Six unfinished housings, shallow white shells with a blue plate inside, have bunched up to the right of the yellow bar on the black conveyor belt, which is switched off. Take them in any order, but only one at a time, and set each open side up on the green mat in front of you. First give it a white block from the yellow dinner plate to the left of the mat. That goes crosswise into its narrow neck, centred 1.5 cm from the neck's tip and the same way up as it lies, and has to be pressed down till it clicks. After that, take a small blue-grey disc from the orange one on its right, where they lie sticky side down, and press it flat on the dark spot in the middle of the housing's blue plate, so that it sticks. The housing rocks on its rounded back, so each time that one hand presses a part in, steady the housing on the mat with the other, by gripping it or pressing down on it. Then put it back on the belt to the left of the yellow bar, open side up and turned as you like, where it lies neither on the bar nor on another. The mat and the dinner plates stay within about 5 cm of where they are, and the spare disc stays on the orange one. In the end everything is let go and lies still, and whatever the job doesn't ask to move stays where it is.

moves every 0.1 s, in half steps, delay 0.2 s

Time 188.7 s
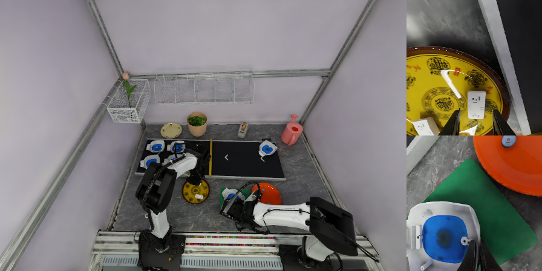C550 R542720315512584553571531436006 L485719347501600503544497590034

R504516497 L501518498
R504516497 L501514498
R503514499 L501514498
R503508499 L500512500
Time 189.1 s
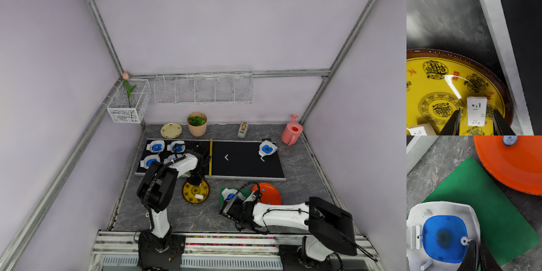C550 R542721315512584553571530436006 L485721347500600502544498590034

L501512498496502503484
L501510498497502501484
L502506501499502502473
L501502503500502500481
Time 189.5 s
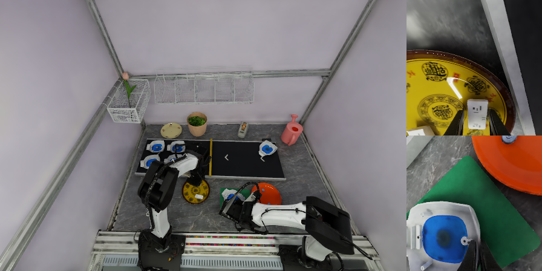C550 R542722315513584553571530436006 L485722346500600501544499590023

L501496503500500500483
L501492503500500500483
L501458503500500500483
L501424503
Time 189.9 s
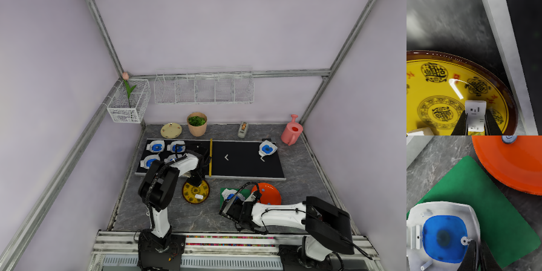C550 R542722315513584553571530436006 L485722346500600501545500589017

L504412502500508500490
L505410498503516499490
L515434485501546498490
L524456477500572500490
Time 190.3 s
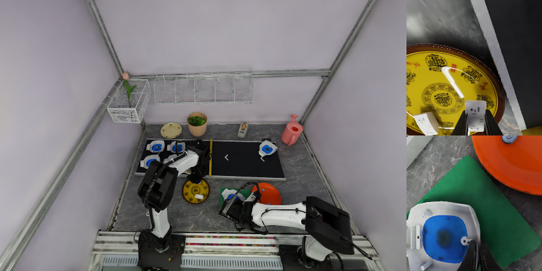C550 R542722315513584553571530436006 L486716348500600500547500588017

L546470470500606500490
L563474472503628499490
L578476474504644497490
L582480474504650497490
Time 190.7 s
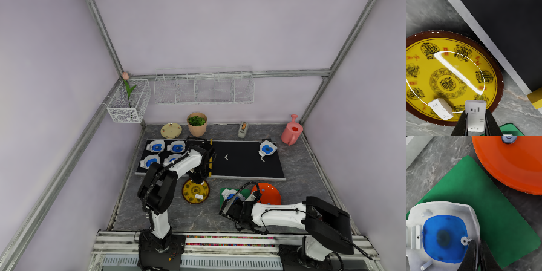C550 R542722315513584553571530436006 L492711344500600499576501565017

L589488471501652498490
L592490468500654500490
L595496472503636499490
L596500474504618497490
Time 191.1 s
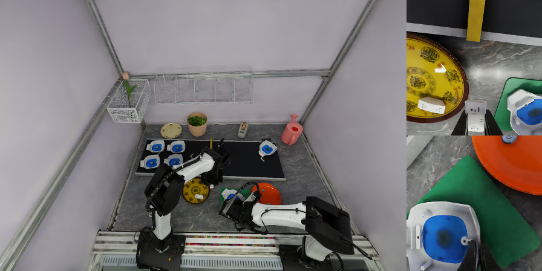C550 R542722315513584553571530436006 L507710339502600500600498496017

L569512482504582497490
L547522493504554497490
L523518503503528499490
L512512511504514497490
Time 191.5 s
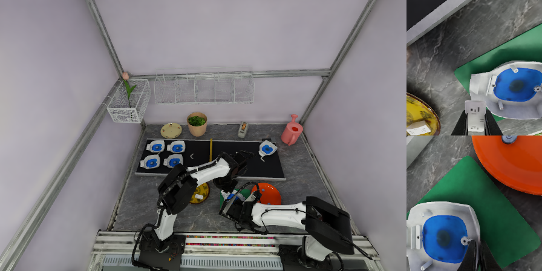C550 R542722315513584553571530436006 L521712333501600498581498442017

L508502511504506497490
L507496513505502496490
L504496509
L504496509
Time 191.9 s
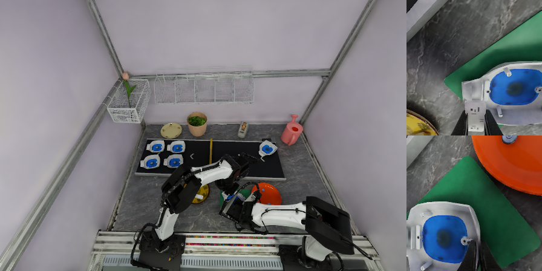C550 R542722315513584553571530436006 L523715332501600498575498434017

L502494508
L501496510
L502496508
L502496505
L503496504
L501496503
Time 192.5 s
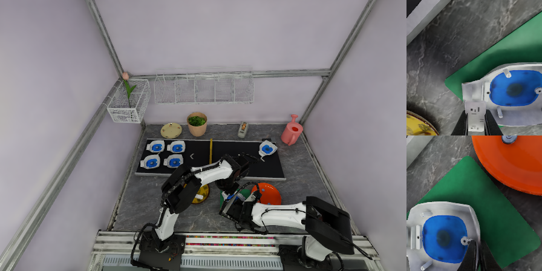C550 R542722315513584553571530436006 L523715333501600498575498434017

L501496503
L501496503
L501496503
L501496503
L501496503
L501496503
L501496503
L501496503
L502500501
L504504500
L503506499
L501508498
L499510497
L497512496
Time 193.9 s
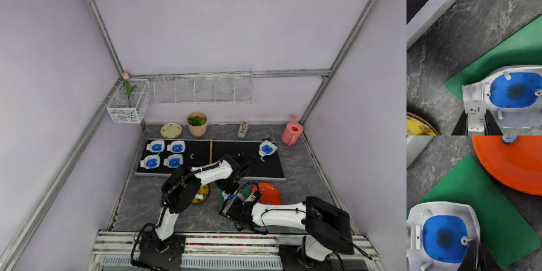C550 R542722315513584553571530436006 L524715333502600499575498434017

L496514495
L495518493
L493520492
L493520492
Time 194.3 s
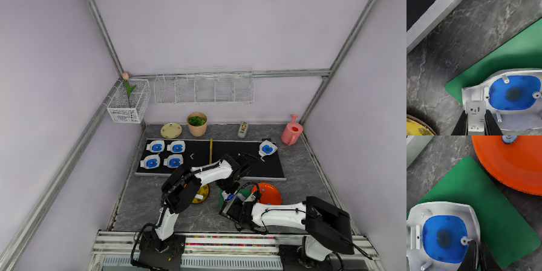C550 R542722315513584553571530436006 L524715334503600500575498434017

L493518492
L493516492
L491516491
L491516491
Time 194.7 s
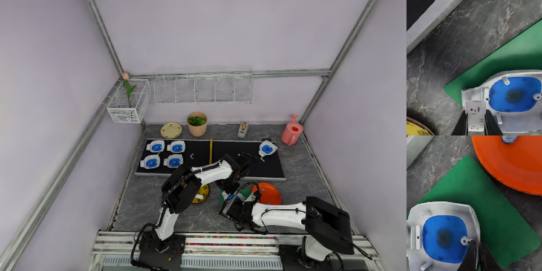C550 R542722315513584553571530436006 L524716334504600500575497434017

L491516491
L493512492
L496510495
L499508497
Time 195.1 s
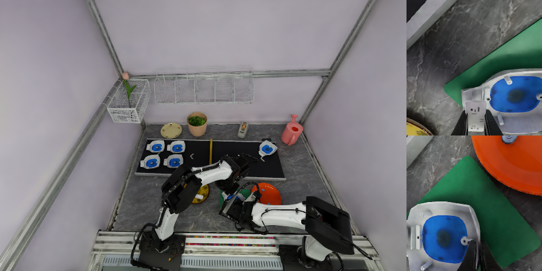C550 R542722315513584553571530436006 L524717333503600500575498434017

L501506498
L501506498
L501504498
hold
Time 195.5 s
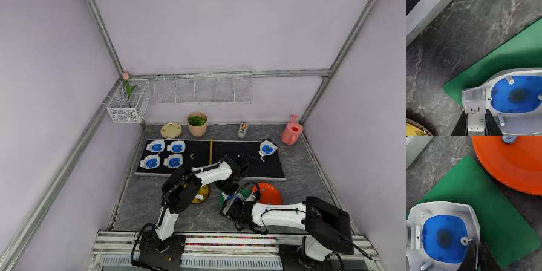C550 R542722315513584553571530436006 L523717333502600499575498434017

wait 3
L502502501
L504506502
L504510502
L504514502
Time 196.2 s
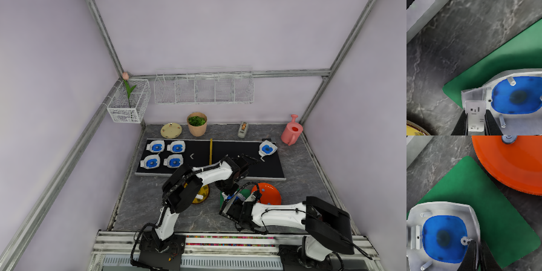C550 R542722315513584553571530436006 L523718333502600499575498434017

L502510501
L500508500
L489528492494500506490
L476550480491500513490
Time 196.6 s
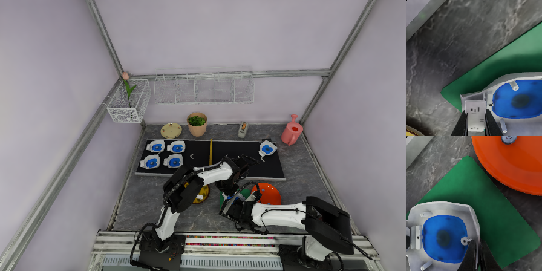C550 R542722315513584553571530436006 L523720333501600499575498434017

L463568471485500519490
L452586463481500526490
L437604452476500532490
L424618443472500539490
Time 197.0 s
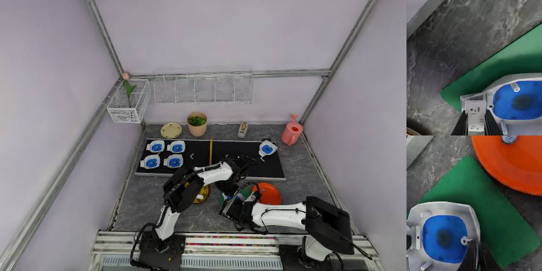C550 R542722315513584553571530436006 L523720333501600498575498434017

L419616440472500539490
L413620435469500540490
R499504497 L416614436471500541490
R499504497 L416614436471500541490
R499504497 L437588452479500530490
R499506497 L458562468485500519490
R499506497 L474538481492500511490
R499506497 L487520491496500507490
R499506497 L496510495499500502490
R499506497 L504500502502500496490
R499506497
R499506497
R499506497
R499504497
R498504499
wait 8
R500502500 L501500498501500498514
R501502498 L499498497
hold
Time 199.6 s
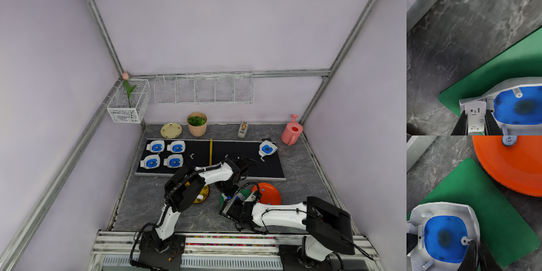C550 R542721315513583554571530436005 L523722333501600498575498434018

L498496499498500499491
L501494498498500499491
L501492498499500497494
L503482499
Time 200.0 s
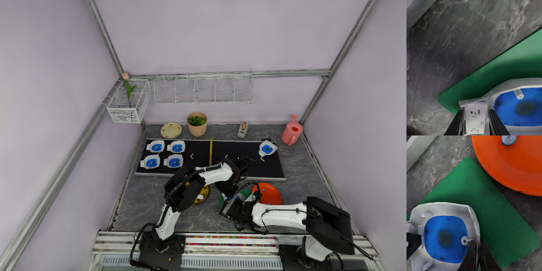C550 R542721315513583554571530436005 L523722333501600498575498434024

L503474499
R500500500500498500521 L503462499
R498498499500498500521 L504450500
R495488504503500504515 L505428503
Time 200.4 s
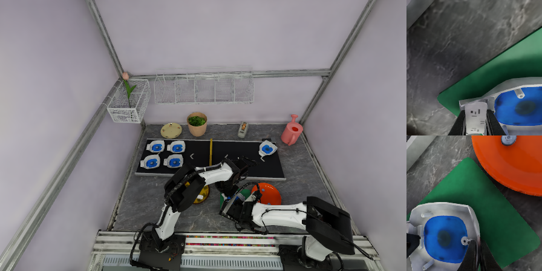C550 R542722315513584553571530436008 L523722332501600497575498434021

R489478508505500507500 L505410503
R484456509509500516500 L503420504504498493500
R477432513512500525500 L498440504505496491500
R469408515518500535500 L479464500507486488500
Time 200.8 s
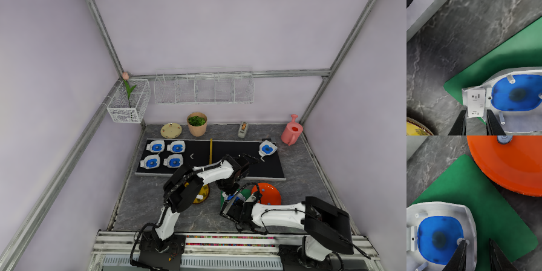C550 R543723314514584552572528436025 L524714333502600498575497434021

R457384529525500543500 L466476500509476484500
R477398533523500537500 L447480501515458476500
R504422534519500528500 L443476508523446467500
R555450537505502521500 L450474512534430459500
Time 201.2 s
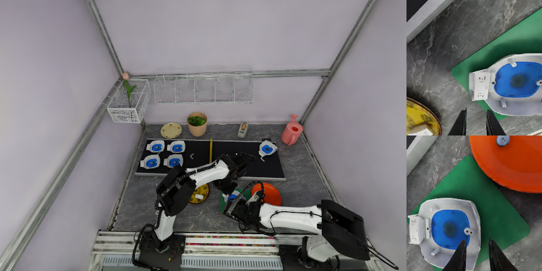C550 R542716313506585552569534437025 L519712331504600500579497439021

R587462545495506518500 L459472517543418455500
R590458553480518525500 L480472516552404455500
R576456553468526530500 L493472517560394457500
R544458553453538541500 L527474510562394461500
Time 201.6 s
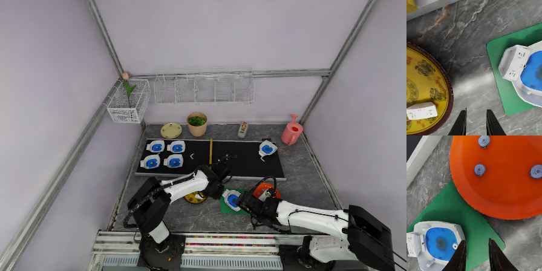C550 R559714316504590543563531429025 L505711328516597519595490472021

R515452556444546549500 L545474506562394465500
R486456568447552560500 L560478507556408471500
R474464570454558564500 L562484506549418476500
R474486556471548555500 L558488515540438481500
